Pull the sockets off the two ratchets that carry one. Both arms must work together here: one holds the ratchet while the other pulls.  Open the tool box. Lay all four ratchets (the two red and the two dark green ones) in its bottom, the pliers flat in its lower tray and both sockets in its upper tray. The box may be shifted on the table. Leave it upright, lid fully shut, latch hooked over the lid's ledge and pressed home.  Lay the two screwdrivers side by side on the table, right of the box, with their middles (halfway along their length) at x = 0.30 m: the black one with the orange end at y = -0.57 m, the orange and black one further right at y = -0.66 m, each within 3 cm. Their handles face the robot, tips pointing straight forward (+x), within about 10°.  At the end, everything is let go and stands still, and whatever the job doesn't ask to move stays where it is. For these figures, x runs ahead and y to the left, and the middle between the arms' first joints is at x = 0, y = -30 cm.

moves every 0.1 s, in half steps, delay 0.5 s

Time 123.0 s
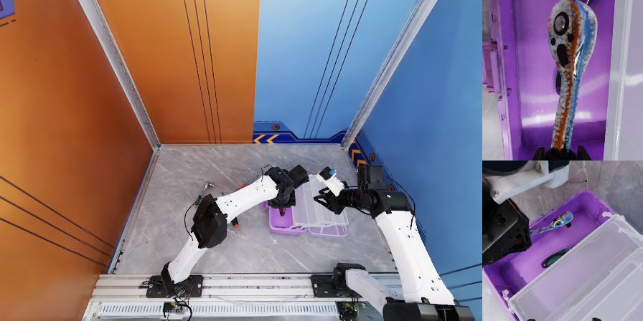C549 R574662344449571549570500572035 L546690349517596523598485490020

L506492496
L506492496
L506492496
L506492495
L504492496
L502496496
L502496496
L502496496
L504524494498506496490
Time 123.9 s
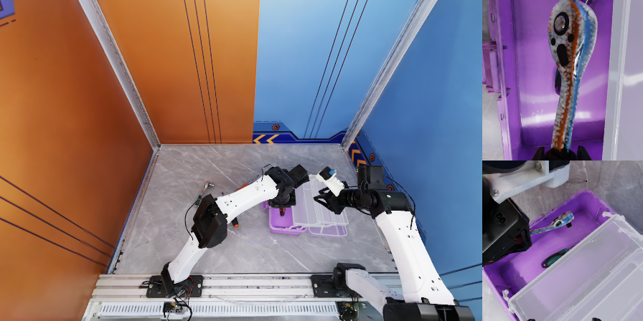C549 R574662344449571549570500572035 L547689349518596522598484490020

L509552493497510492490
L509576493495512490490
L514566495497514482490
L532538503500518472490
L541522509503520466490
L551504512501526462490
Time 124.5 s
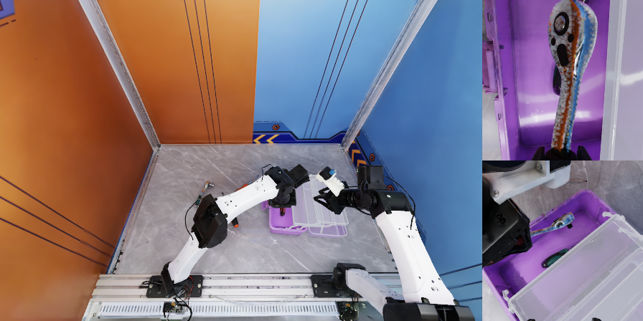C549 R574662344449571549570500572035 L547692348518596521598484489020

L555500510499532462490
L546496506500526470490
L534500503502518478490
L518510499501510486490
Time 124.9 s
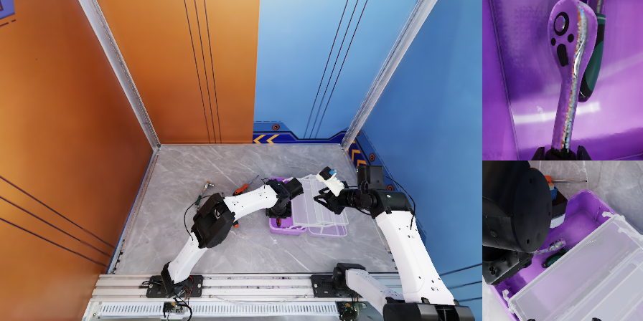C549 R574662344449571549570500572035 L546709345518597513597484483020

L510514499499506492490
L506514498498504494490
L506514500498504494490
L504516500498502494490
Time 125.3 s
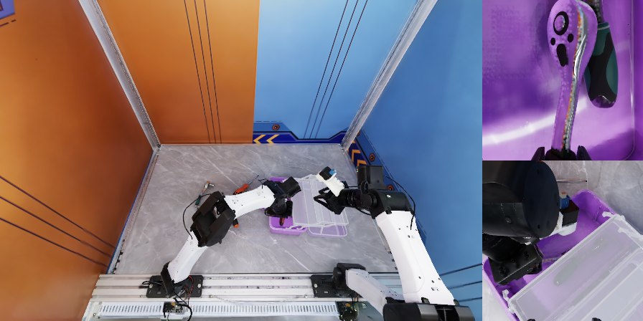C549 R574662344449571549570500572035 L551711346532594510592472473020

L504518500
L502518500
L502516502
L502514502498502496514
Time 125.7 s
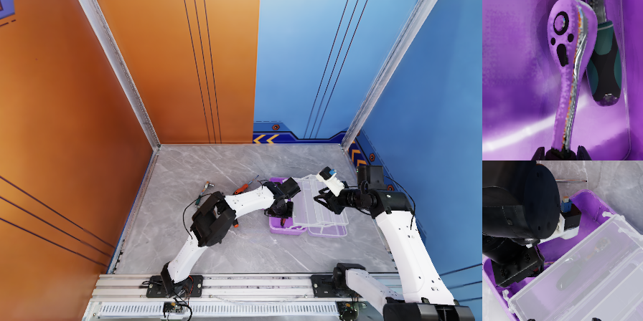C549 R574662344449571549570500572035 L553712346535593509591469471020

L502512502500502498509
L500510502500502498507
L498512502
L498512500
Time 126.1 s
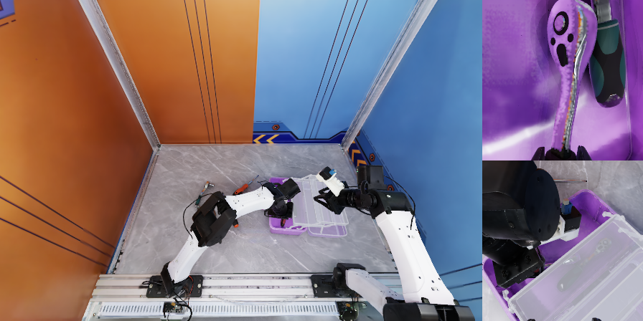C549 R574662344449571549570500572035 L553713346535593509590468470020

L498512500
L496512500
L484488501502490504500
L472466504503480510500
